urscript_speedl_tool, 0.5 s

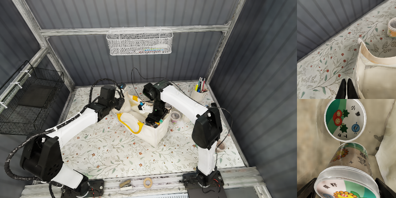R 35 656 377, -8 98 -18, 52 20 83, 83. L -183 622 537, 14 57 81, 85 35 -39, 5. Camera 825, -1 76 65, 100 1 0

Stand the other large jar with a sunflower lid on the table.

speedl(in_tool([0.000, -0.010, -0.063, -0.12, 0.19, 0.00]), a=5) # right
rq_move(43) # right
speedl(in_tool([0.000, 0.001, 0.000, 0.00, 0.00, 0.00]), a=5) # left
rq_move(255) # left
